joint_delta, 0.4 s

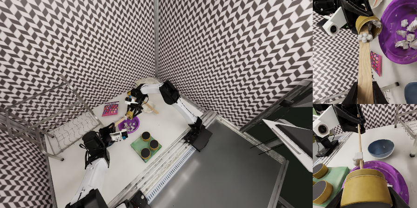R joints 15 140 115 -69 -73 -79, 407 -31 122, -26 92 -29, 95 19 -27, 62. L joints -16 85 41 22 30 100, 381 113 174, 64 -69 -34, -26 22 -94, 19. Camera -33 141 765, 45 -45 -77, -71 -71 0

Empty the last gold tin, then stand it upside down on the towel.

R503507517473494484459 L497499507480501515481
